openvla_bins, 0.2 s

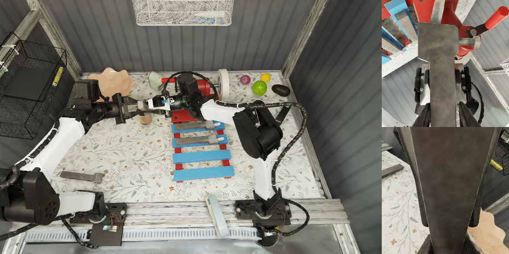R -167 -73 824, -98 15 12, -15 -99 -1, 24. L -182 -72 787, 81 -13 57, -15 -99 -2, 32. Camera 863, -1 -54 -84

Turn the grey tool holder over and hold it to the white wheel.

128 130 132 126 130 128 0 128 126 125 131 129 128 172
